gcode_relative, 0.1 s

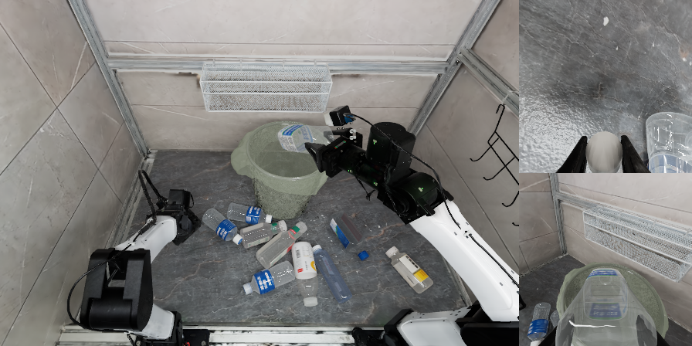R 361 -73 438, 81 54 -23, 58 -80 14, 57. L 330 311 53, 40 7 -91, 67 -70 24, 28. Camera -115 74 874, 65 -1 -76, 0 -100 1

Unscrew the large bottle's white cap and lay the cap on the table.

T1 G91 G1 X9.2 Y-1.3 Z-3.5 A-0.6 B1.2 C-1.0 S17.1
T2 G91 G1 X1.5 Y2.7 Z-0.4 A1.3 B-0.7 C-0.2 S0.0
